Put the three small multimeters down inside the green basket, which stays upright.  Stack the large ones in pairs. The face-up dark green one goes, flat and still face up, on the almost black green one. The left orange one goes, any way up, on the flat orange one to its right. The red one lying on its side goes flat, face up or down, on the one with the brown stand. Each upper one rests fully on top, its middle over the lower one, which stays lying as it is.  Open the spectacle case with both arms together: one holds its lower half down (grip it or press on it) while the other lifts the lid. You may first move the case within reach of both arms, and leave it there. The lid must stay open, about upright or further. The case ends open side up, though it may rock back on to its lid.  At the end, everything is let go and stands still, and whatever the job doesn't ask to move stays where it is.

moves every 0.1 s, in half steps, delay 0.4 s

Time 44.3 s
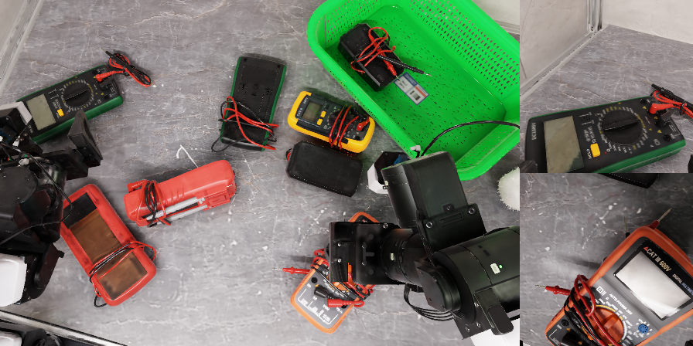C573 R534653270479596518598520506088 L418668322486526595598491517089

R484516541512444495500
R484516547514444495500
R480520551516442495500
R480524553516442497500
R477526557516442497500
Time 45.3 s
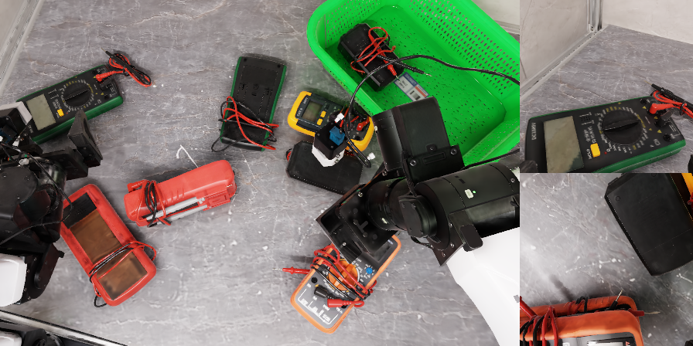C573 R531656285476595519573505568088 L418668322486526595598491517089

R480524543512458499500
R485520527508472500500
R485520523504476502500
R485520521504480502500
R485522523502480502500
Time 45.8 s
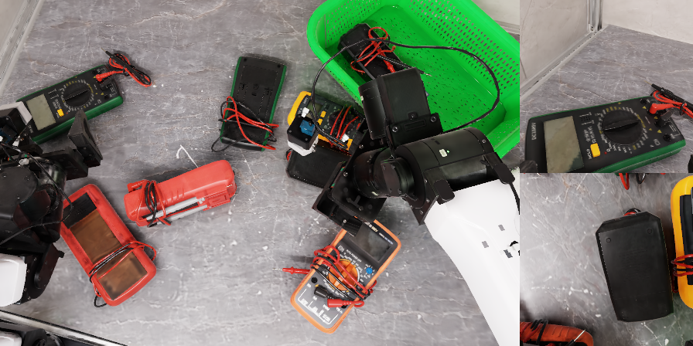C573 R528659295475594521551495586088 L418668322486526595598491517089

R487524519502480502500
R487524519502482502500
R487524519502482502500
R487522515500486502500
R487520511498490504500
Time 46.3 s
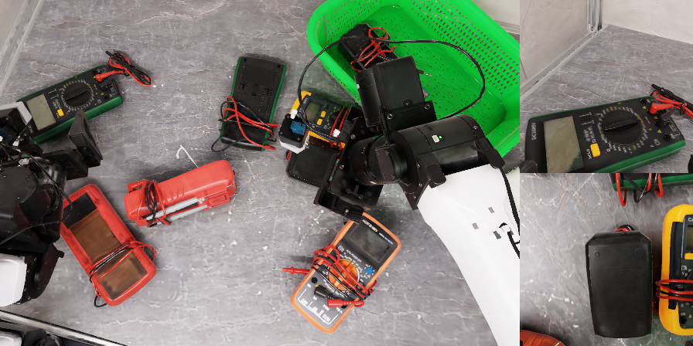C573 R526660300473594522536488593088 L418668322486526595598491517089

R490518506498494504500
R490518504496496504500
R492518502496498504500
R492518502496500506500
R492518502496500504500
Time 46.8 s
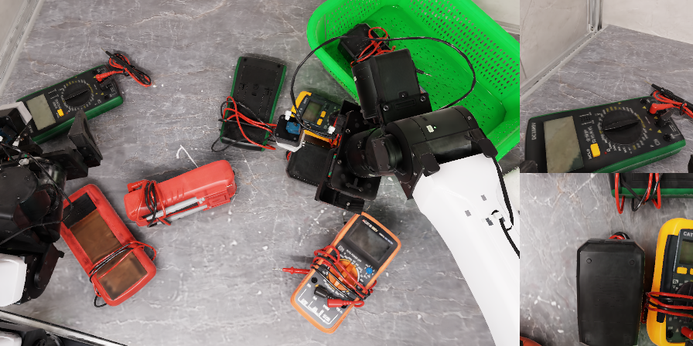C573 R526661302473594522528485595088 L418668322486526595598491517089

R494512500
R498510498
R498504498
hold
R500504496
